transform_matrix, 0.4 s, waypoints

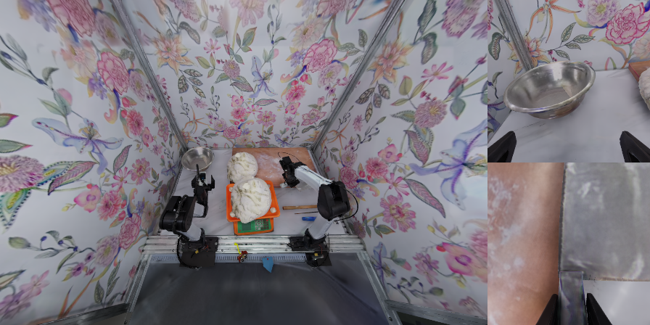R 354 -262 85, 23 -30 -93, -91 -41 -9, 26. L 368 323 131, 98 16 -9, 14 -97 -20, 93. Camera -127 59 893, 63 0 -78, 0 -100 0
right matrix: 0.352 -0.907 0.230 0.354 -0.863 -0.410 -0.295 -0.262 0.362 -0.095 -0.927 0.085; gripper: 0.026
left matrix: 0.121 0.142 0.982 0.368 -0.180 -0.970 0.163 0.323 0.976 -0.197 -0.091 0.131; gripper: 0.093

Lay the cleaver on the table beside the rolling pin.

right matrix: 0.086 -0.996 0.038 0.314 -0.900 -0.094 -0.426 -0.272 0.427 0.003 -0.904 0.037; gripper: 0.000
left matrix: 0.120 0.143 0.982 0.369 -0.180 -0.970 0.163 0.324 0.976 -0.197 -0.091 0.131
